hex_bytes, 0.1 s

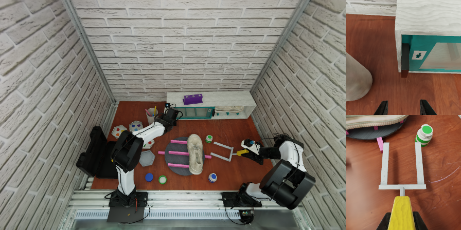R 402 746 326, -57 75 33, 41 -9 91, 22. L -32 756 579, -3 64 77, 100 -1 5, 37. Camera 879, 0 78 63, 100 0 0

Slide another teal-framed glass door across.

7F87EB81C82A7FC7E2FFF80980680C7F180B81390B
